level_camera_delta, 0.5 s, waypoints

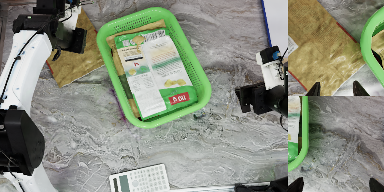R 280 652 261, -19 77 61, 96 1 28, 87. L -214 700 427, 8 91 42, 98 2 -21, 44. Camera 835, -1 94 34, 100 1 0

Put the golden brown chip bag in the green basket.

R500500500500500500501 L440580565497502500499
